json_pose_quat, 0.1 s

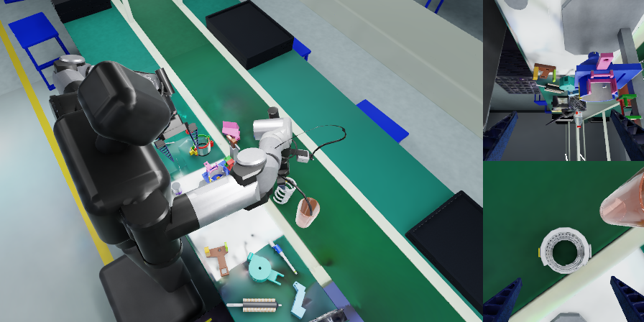R 499 -122 148, 19 -23 -95, -58 -81 8, 96. L 213 138 232, 0 -68 -73, 100 2 -2, 103. Camera 26 -536 1228, 29 45 -84, 83 -55 0
{"right": {"position": [0.499, -0.122, 0.148], "rotation": [0.082, 0.943, -0.297, 0.128], "gripper": 0.096}, "left": {"position": [0.213, 0.138, 0.232], "rotation": [0.256, 0.650, 0.665, -0.262], "gripper": 0.103}}

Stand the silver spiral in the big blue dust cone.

{"right": {"position": [0.504, -0.126, 0.141], "rotation": [0.082, 0.942, -0.297, 0.136]}}
